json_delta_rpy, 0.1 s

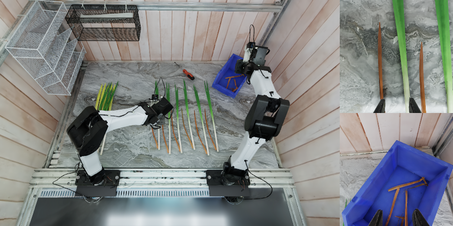R 537 -412 194, 77 -7 -64, -10 -99 -2, 31. L 297 44 51, 46 1 -89, -1 -100 -1, 27. Camera -140 -26 895, 48 -1 -88, 0 -100 1

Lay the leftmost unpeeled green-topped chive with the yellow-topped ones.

{"right": {"position": {"x": -15.2, "y": 19.4, "z": 2.6}, "rotation": {"roll": 1.1, "pitch": -2.9, "yaw": 4.9}, "grip": 0.33}, "left": {"position": {"x": 0.0, "y": -1.1, "z": -3.6}, "grip": 0.29}}
